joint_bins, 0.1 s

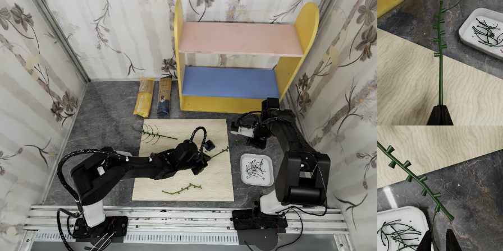R joints -9 87 62 -57 -14 -78, 291 -305 97, 17 23 -96, 93 -34 8, 16. L joints -58 109 56 17 6 4, 240 -128 59, 32 -74 -60, -92 -39 -1, 4. Camera -123 -50 894, 54 0 -84, -4 -100 -3

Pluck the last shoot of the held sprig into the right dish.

129 133 128 128 128 128 45 128 128 128 128 128 128 0
